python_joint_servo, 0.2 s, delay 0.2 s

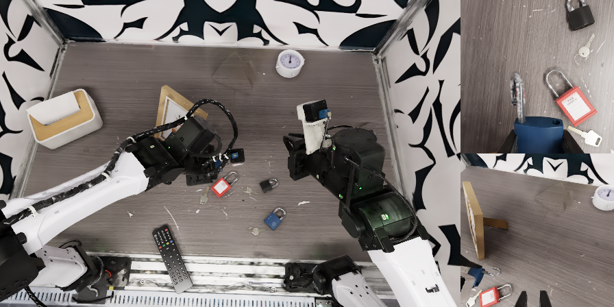R joints 18 56 54 -34 -10 3, 292 -177 251, 71 41 -57, 41 -90 -14, 12. L joints -46 98 71 -34 7 36, 270 -7 108, 22 -41 -89, -97 -15 -17, 37. Camera 66 -47 777, 34 0 -94, 3 -100 1
right.servo_j([0.317, 0.973, 0.937, -0.590, -0.166, 0.054])
right.gripper.move(0.012)
left.servo_j([-0.795, 1.704, 1.232, -0.595, 0.115, 0.631])
left.gripper.move(0.037)

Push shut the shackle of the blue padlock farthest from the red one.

right.servo_j([0.406, 1.017, 0.967, -0.562, -0.156, 0.063])
left.servo_j([-0.726, 1.405, 0.938, -0.221, 0.228, 0.735])
left.gripper.move(0.000)
